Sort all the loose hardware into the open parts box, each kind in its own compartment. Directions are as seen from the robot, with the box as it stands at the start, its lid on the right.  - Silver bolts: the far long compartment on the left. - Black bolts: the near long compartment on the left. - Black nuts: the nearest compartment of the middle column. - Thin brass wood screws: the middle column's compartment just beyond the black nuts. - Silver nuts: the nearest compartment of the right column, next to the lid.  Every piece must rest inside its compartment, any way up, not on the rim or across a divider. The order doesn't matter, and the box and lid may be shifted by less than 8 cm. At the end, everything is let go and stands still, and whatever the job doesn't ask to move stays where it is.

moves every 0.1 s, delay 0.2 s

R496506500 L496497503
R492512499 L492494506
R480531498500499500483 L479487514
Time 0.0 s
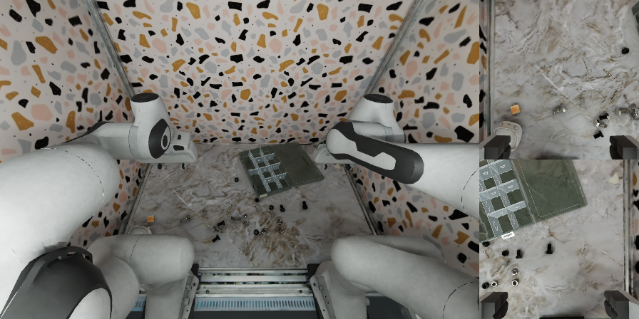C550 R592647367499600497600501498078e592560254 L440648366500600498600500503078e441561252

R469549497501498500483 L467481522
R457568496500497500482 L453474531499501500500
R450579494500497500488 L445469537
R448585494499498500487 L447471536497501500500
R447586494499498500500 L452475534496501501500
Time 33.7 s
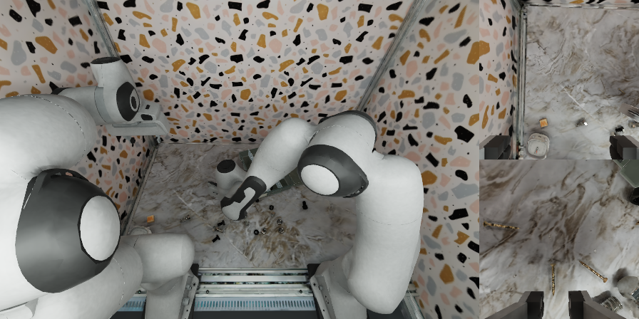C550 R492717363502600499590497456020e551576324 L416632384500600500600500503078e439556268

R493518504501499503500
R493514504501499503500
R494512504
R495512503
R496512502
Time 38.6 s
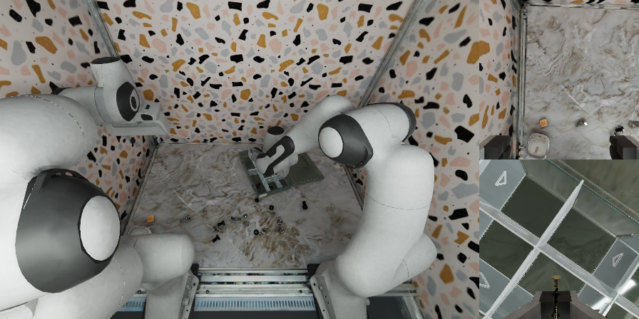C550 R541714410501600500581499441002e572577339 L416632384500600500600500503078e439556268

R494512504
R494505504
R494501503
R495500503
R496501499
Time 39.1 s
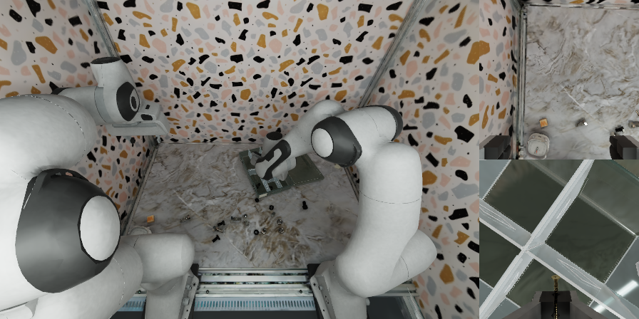C550 R540720410501600500581499441002e571581343 L416632384500600500600500503078e439556268

R498501496
R498501496
R498501496
R498501496
R498501496
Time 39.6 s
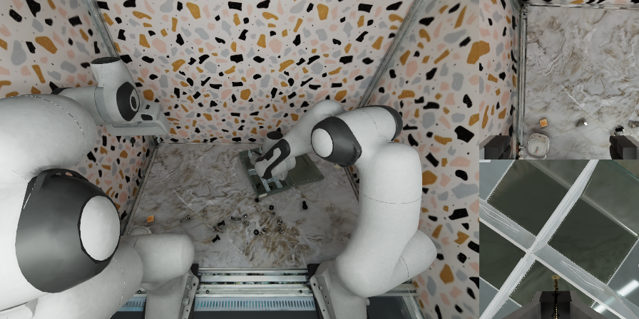C550 R540719410500600500581500441002e571581343 L416632384500600500600500503078e439556268

R498501496
R499501496
R500501496
R501500497
R502499498
R501499500
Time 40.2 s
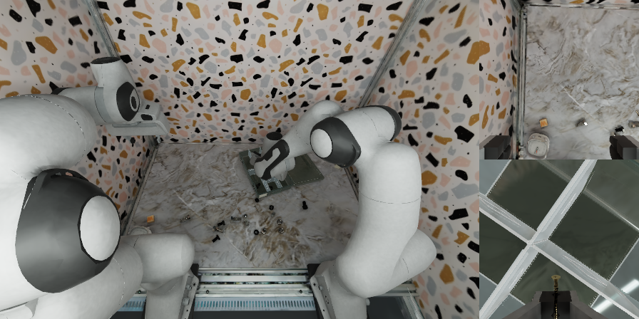C550 R539720409500600500581500441002e570581343 L416632384500600500600500503078e439556268

hold
hold
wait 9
R501499500500500500514
R501499499500500500508
R501499499500500499506
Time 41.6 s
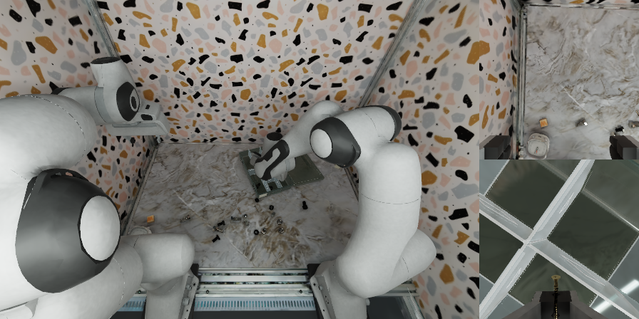C550 R539720409500600500581500441003e570581343 L416632384500600500600500503078e439556268

hold
R500500499500500500506
hold
hold
hold
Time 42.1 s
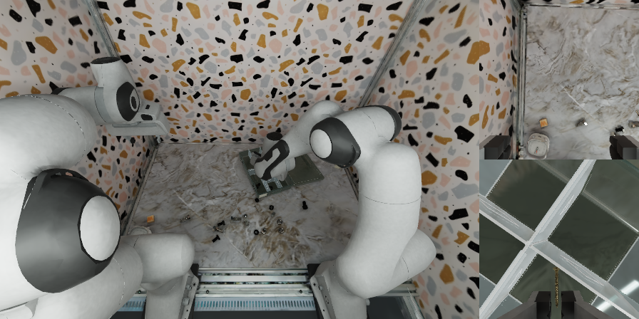C550 R539720409500600500581500442008e570580342 L416632384500600500600500503078e439556268

R501494498
R501488498
R501473498
R501461498
R501457493499499499500
R501459488499498499500
R502471470501494498509
R503484454502490497509
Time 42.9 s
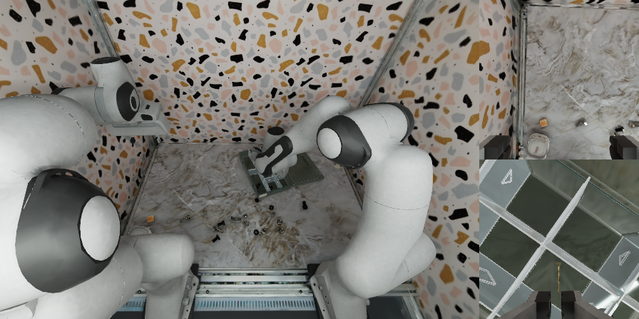C550 R539707409500600502582501442010e572574335 L416632384500600500600500503078e439556268

R504493434505484495517
R506497422508480494513
R507498414510479495513
R506496410510479496506
R505494418509481498500
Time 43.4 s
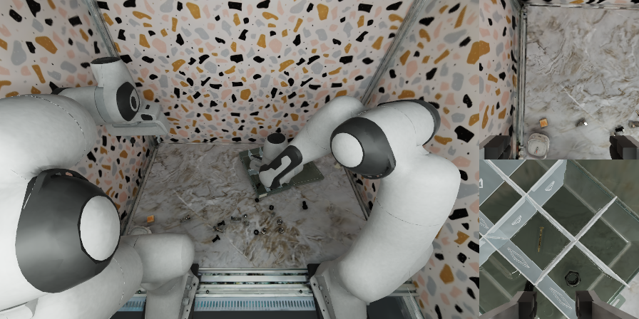C550 R540706386505599509592499461034e572566323 L416632384500600500600500503078e439556268

R504493427508484499500
R503496448506489500500
R502499465505493501500
R501500483503496501500
R501501494
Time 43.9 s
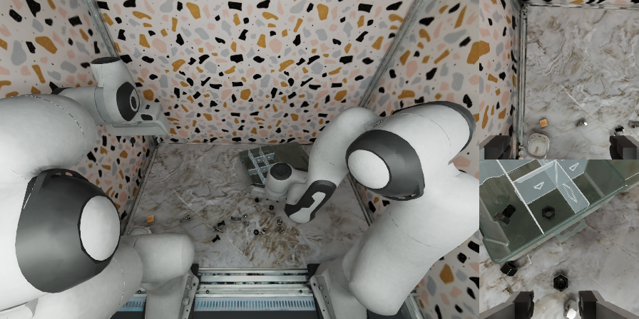C550 R541705362505598519598499479036e573561313 L416632384500600500600500503078e439556268

hold
R500500502
R499500502
R499500502
R499501502
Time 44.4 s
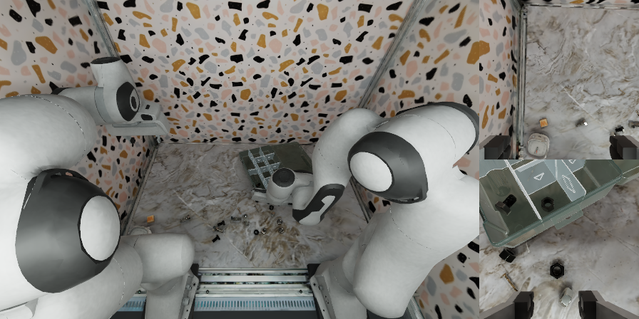C550 R541705361504598519598500480036e573560312 L416632384500600500600500503078e439556268

R499501503
R499501503
R498501503
R498501503
R499501502
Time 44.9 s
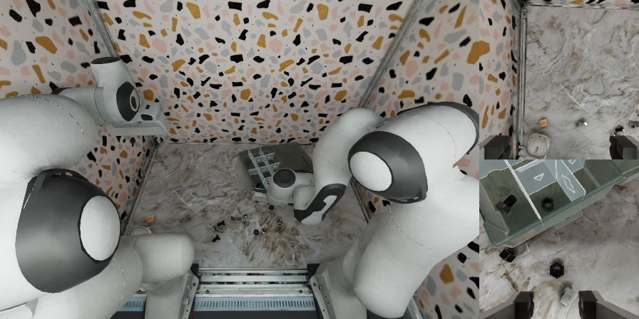C550 R541705361504598520598500480036e573560312 L416632384500600500600500503078e439556268

R500502501
R500502501
R500502500
R500502500
hold
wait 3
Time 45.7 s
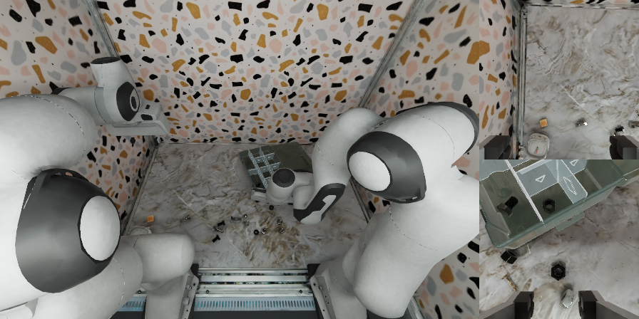C550 R541705361504598520598500480036e572561312 L416632384500600500600500503078e439556268

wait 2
R499506503
R497512507
R498525509500501500500
R499537511500502500500
R501543512
R502546512
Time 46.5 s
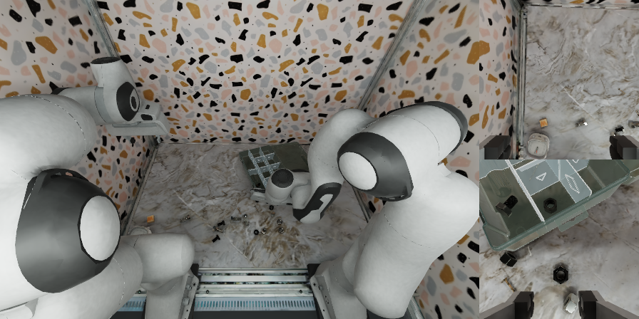C550 R540709362504598520598501479036e565565315 L416632384500600500600500503078e439556268

R502541511e433545507
R502534510
R503524507
R504514506
R505505504
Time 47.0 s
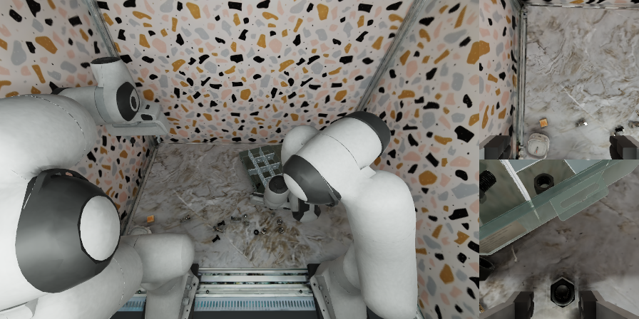C550 R540723364505598519597499478036e547576319 L416632384500600500600500503078e439556268

R505500502
R505498501e501497497
R504498501e503496498
R504498498
R505497496
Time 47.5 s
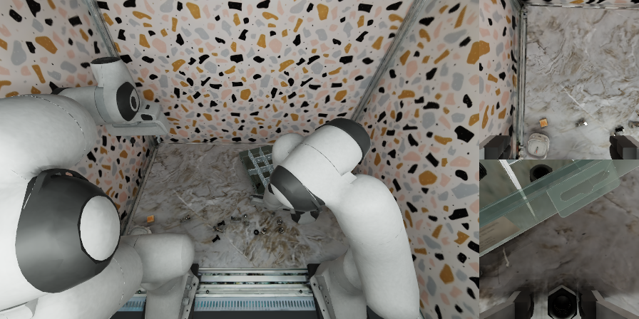C550 R541725365505598521598499478036e541580318 L416632384500600500600500503078e439556268

R505497496
R505497496
R505497496
R504497496
R502497497
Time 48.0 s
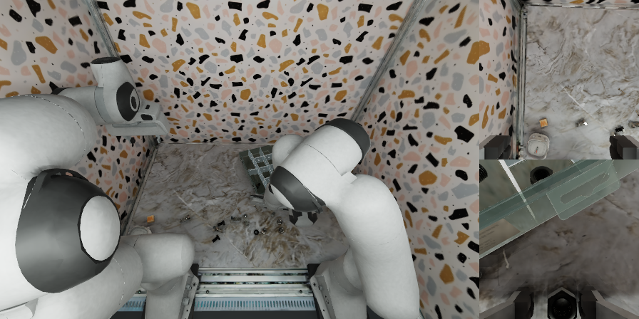C550 R542725365505598521598500478036e542580318 L416632384500600500600500503078e439556268

R501497498
R500497499
R500498501
R499498502
R499499503
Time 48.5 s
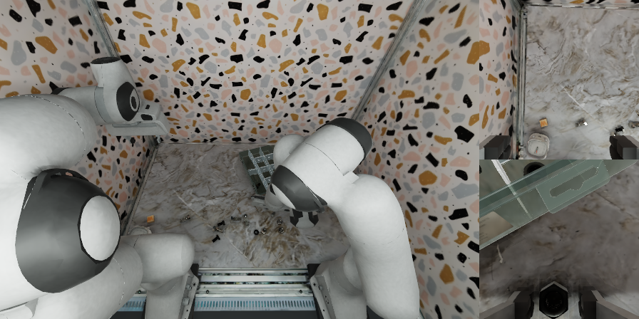C550 R542724364505598520598500478036e542580318 L416632384500600500600500503078e439556268

R500499502
R500500502
hold
hold
hold
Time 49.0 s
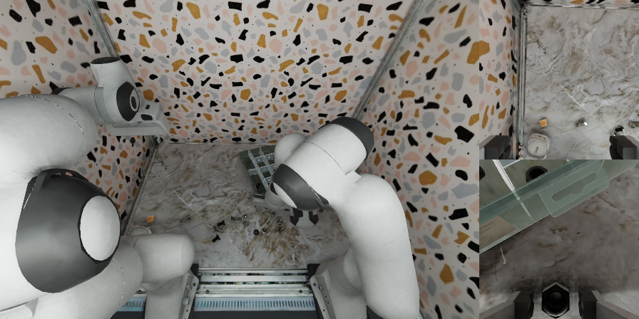C550 R542724364504598520598500478036e543579318 L416632384500600500600500503078e439556268

R500501500500500500477
R499501501500500500477
R500500501500500500492
R500500501500500500493
R500500501500500500493
R499500501500500500493
R499494500
R499488498
R499471501500504500490
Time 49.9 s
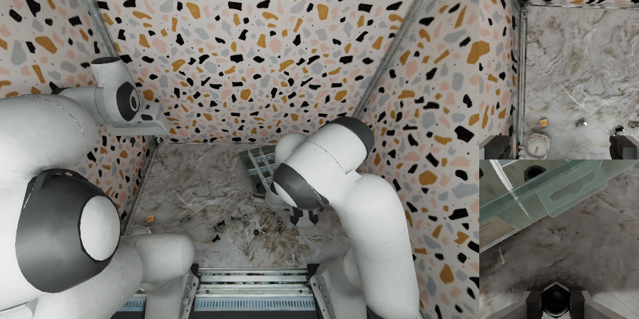C550 R542724364505598520597500478020e547577319 L416632384500600500600500503078e439556268

R500455503498509501490
R504445517495523503490
R509437532493535506490
R516444547492548508490e575466491
R519456554491556509490e547482494
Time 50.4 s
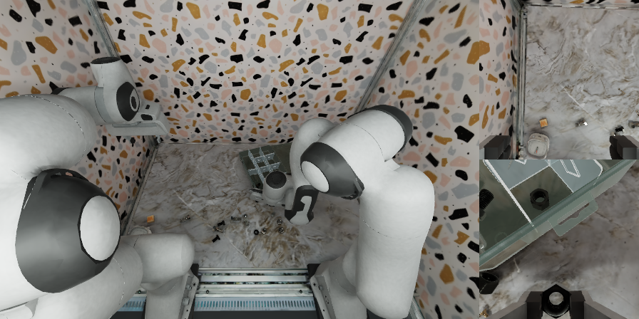C550 R541714369508598516592499462020e560569319 L416632384500600500600500503078e439556268

R516475553491558509490
R509491552491555510490
R503503541494542507490
R500510531495531505490
R497517518497519502490
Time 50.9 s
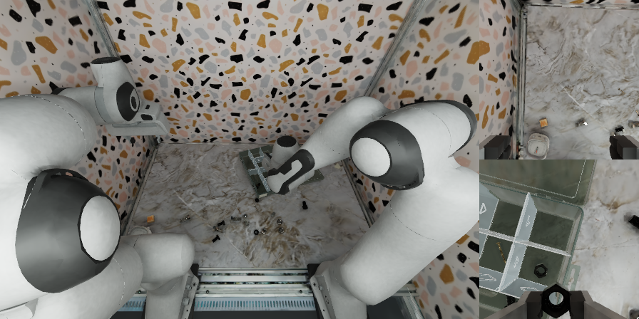C550 R548699390501600502545502411020e576562319 L416632384500600500600500503078e439556268

R496522510498511501490
R496530505499506500490
R496536504499505500490
R497540505500504500490
R497542506501503500490
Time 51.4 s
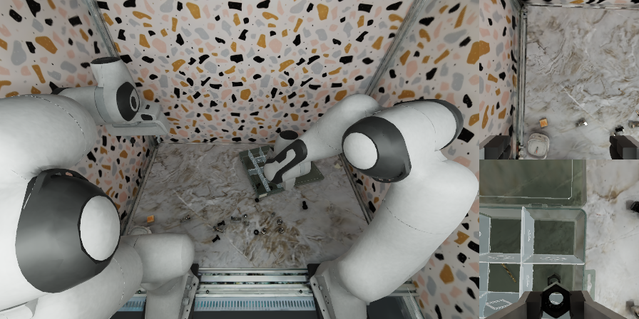C550 R548704392500600499536499407020e575565324 L416632384500600500600500503078e439556268

R497537507501503500490
R497531507502503500490
R497522507502503500490
R497515507502502500490
R498511506502502500490
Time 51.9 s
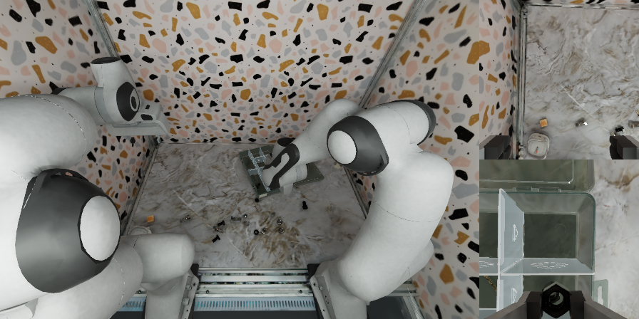C550 R548713392500600498535498406020e572570330 L416632384500600500600500503078e439556268

R498509506502502500490
R499509503502502500490
R500510500502502500490
R500509500
R500508500
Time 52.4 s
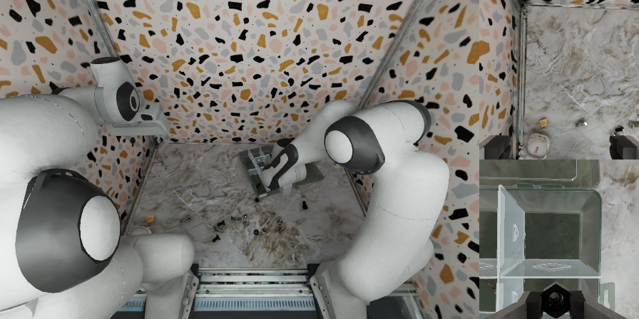C550 R548714392500600499535499406020e572571331 L416632384500600500600500503078e439556268

R500507500
R500506500
R500506500
R500506499
R500504499
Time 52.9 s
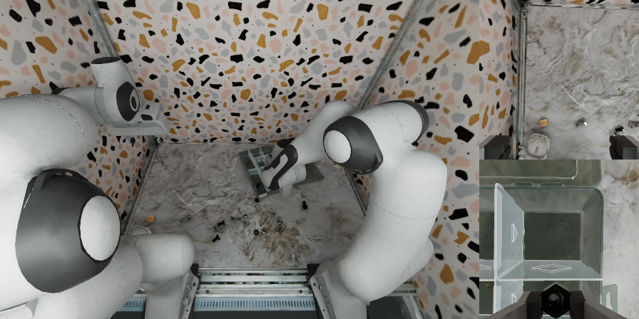C550 R548715392500600500534500406020e571571332 L416632384500600500600500503078e439556268

R500502499
hold
hold
hold
hold
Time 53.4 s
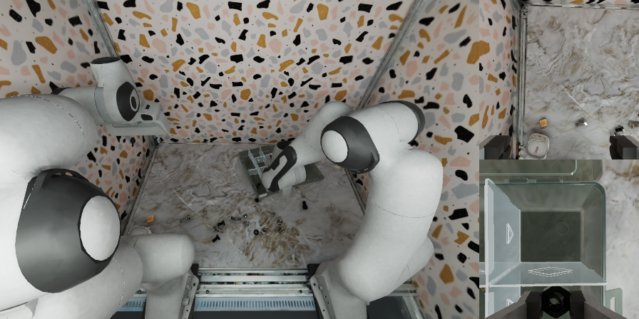C550 R548716392500600500533500406020e571572333 L416632384500600500600500503078e439556268

hold
hold
hold
hold
hold
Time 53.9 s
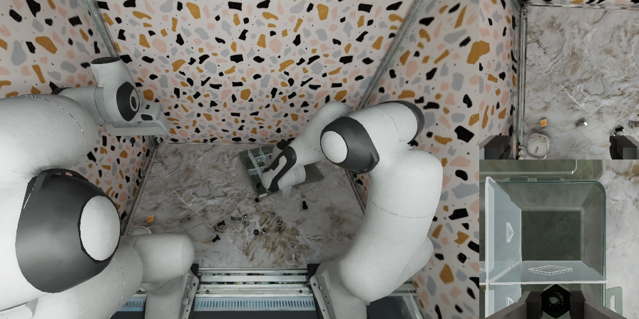C550 R548716392500600500533500406020e571572333 L416632384500600500600500503078e439556268

hold
R500499500500500500514
R500499500500500500505
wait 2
R500499499499500500505
hold
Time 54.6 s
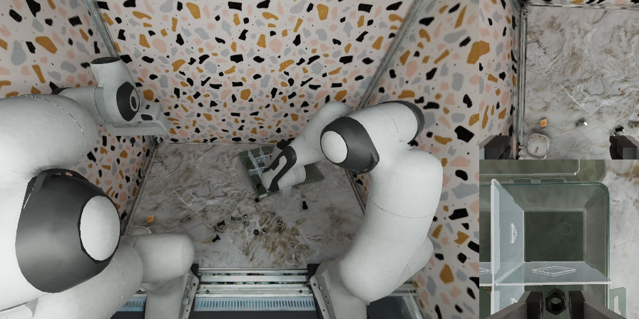C550 R548716392500600500533500406024e571572333 L416632384500600500600500503078e439556268

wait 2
R500492498
R501485498
R501473496
R501463493500499500500
R499467476500493500500
R498474460500487500500
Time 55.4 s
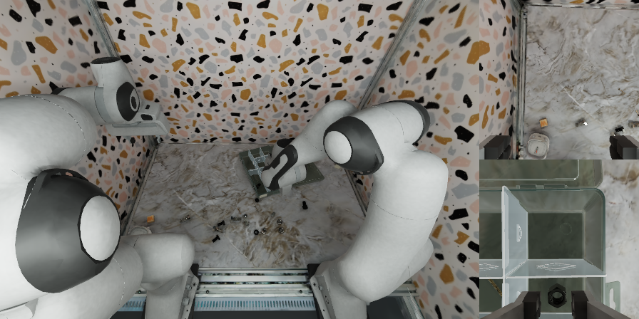C550 R547711393500600500533500406024e572569329 L416632384500600500600500503078e439556268

R496485435499478499500
R494493417499471499500
R494496414500469500500
R494496417502469500500
R498495438502476501500
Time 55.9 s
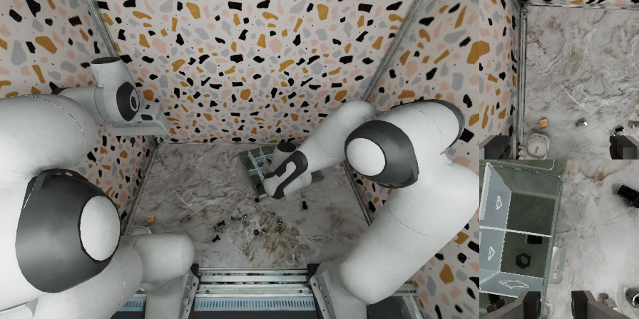C550 R544706372500600498554498416024e575562317 L416632384500600500600500503078e439556268

R500494456503482501500
R501495477502488501500
R501496491502492501500
R500497498502495501500
R500499500502496501500
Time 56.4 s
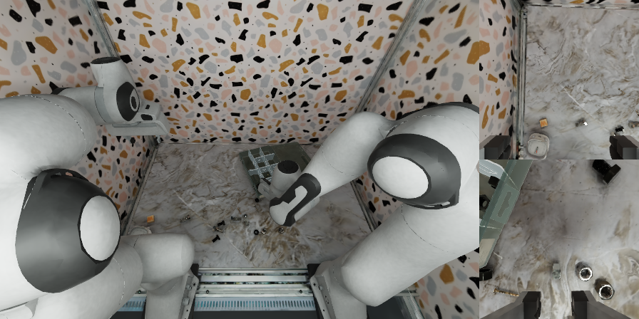C550 R543705355501600498569498428024e577558309 L416632384500600500600500503078e439556268

R500500500502497501500
R500500500502497501500
R500500500501497500500
hold
hold
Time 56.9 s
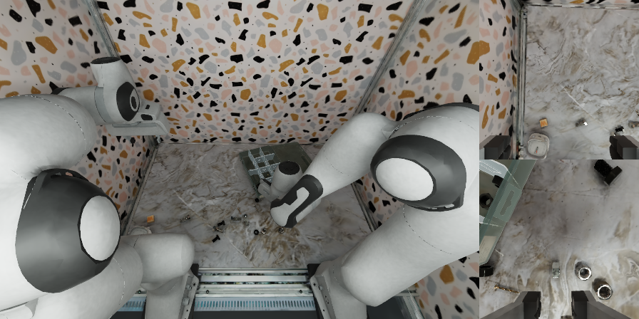C550 R543705354500600500571500430024e578558308 L416632384500600500600500503078e439556268

hold
hold
R499506504500503500500
R496512506500505500500
R495525507500510500500
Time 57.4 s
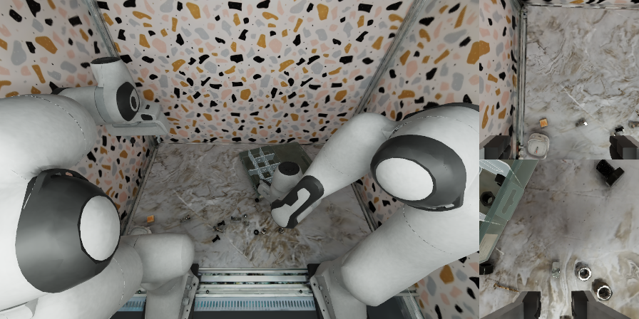C550 R543704355500600500572500430024e577559310 L416632384500600500600500503078e439556268

R494539507499513500500
R495547506499511499500
R495552506498507499500
R495547505499504498500
R495540505499503498500
